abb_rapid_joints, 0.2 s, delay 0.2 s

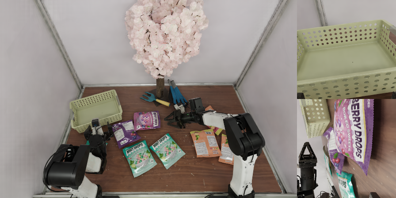R joints 17 117 69 -4 -56 46, 396 -40 78, 9 90 -44, -9 -43 -90, 44. L joints -3 91 10 71 -18 1, 357 343 102, 95 27 -18, 26 -96 -7, 92. Camera -112 52 882, 64 2 -76, 0 -100 -2
T_ROB_R: MoveAbsJ [16.6,116.7,68.7,-3.5,-56.0,45.7], vmax, fine, tool0;
T_ROB_R: g_MoveTo 44.4;
T_ROB_L: MoveAbsJ [-3.3,91.3,10.3,70.7,-18.0,1.2], vmax, fine, tool0;
T_ROB_L: g_MoveTo 92.4;

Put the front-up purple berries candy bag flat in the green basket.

T_ROB_R: MoveAbsJ [18.3,124.8,65.2,10.7,-52.3,48.5], vmax, fine, tool0;
T_ROB_R: g_MoveTo 44.3;
